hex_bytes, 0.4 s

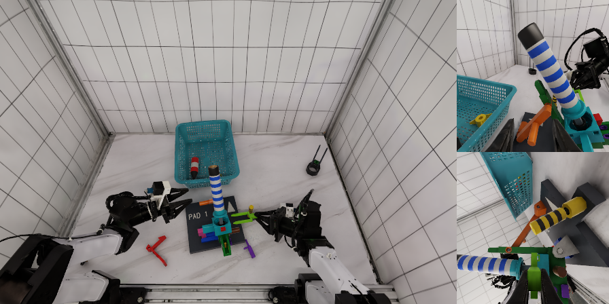R 105 766 357, -81 33 48, 7 87 -48, 11. L -137 686 390, 91 1 42, 42 -2 -91, 38. Camera 886, 0 76 65, 100 0 0

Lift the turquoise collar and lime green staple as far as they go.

8057FE801800800800FFF800800800800800800999
